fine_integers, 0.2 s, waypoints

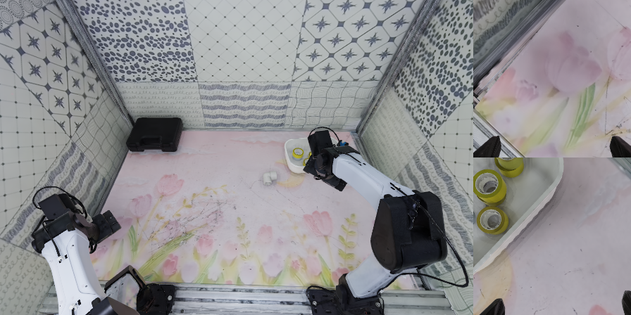R 381 -305 128, 39 -35 -85, -63 -78 3, 90. L 146 443 132, 30 29 -91, 69 -73 0, 93. Camera -91 -11 805, 63 4 -77, 3 -100 -3
38132,-30485,12845,26778,-9304,7476,8963,14572,44265,13184,-27187,-10792,-5886,9295

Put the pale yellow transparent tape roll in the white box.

38100,-30327,12790,26863,-9259,7466,9020,14577,44255,13182,-27206,-10785,-5869,9300
